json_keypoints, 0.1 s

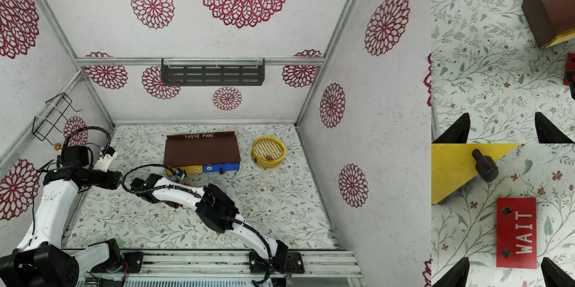R 263 108 58, 45 -18 -87, -49 -87 -8, 78. L 272 331 190, 50 -14 -85, -27 -96 0, 72. Camera -139 -87 894, 64 1 -77, 0 -100 -1
{"right": {"points": [208.8, 129.7, 163.0, 287.2, 150.6, 62.0, 239.2, 65.9, 54.4]}, "left": {"points": [211.6, 348.3, 292.7, 259.2, 286.5, 190.5, 284.4, 375.5, 190.3]}}

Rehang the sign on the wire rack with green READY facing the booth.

{"right": {"points": [202.5, 125.8, 158.2, 279.4, 138.7, 54.5, 229.5, 53.7, 53.8]}, "left": {"points": [211.0, 349.9, 293.2, 259.5, 288.6, 191.0, 283.8, 378.3, 191.0]}}
